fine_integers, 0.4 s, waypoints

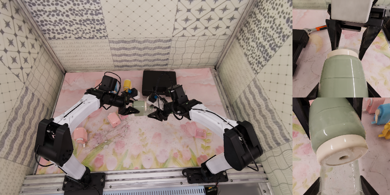R 295 -39 163, 17 79 -58, 97 -25 -5, 54. L 309 34 197, -2 -84 -54, -100 0 2, 57. Camera -100 9 906, 55 -3 -84, -5 -100 0
29539,-3950,16269,-18889,-14184,-9207,5392,30864,3375,19654,16159,-16014,8582,5663

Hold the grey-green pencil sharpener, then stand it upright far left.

28975,-3690,16035,-18030,-15018,-8916,3502,30887,3484,19537,16232,-16084,8592,3806
